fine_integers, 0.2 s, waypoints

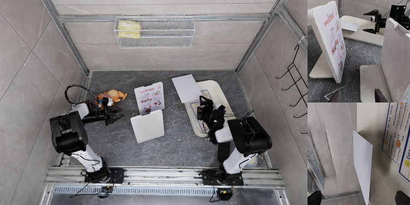R 398 -226 109, 95 24 -20, -20 -5 -98, 93. L 305 232 157, 27 -94 -18, -92 -31 23, 43. Camera -104 28 932, 52 3 -85, 2 -100 -2
39753,-22604,10913,-14788,11582,-9398,9343,30483,23212,15703,16505,-9555,11447,4342

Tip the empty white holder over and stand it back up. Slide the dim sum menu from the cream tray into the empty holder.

39754,-22539,10948,-14805,11576,-9314,9398,24712,21150,16152,16451,-8936,11149,4438
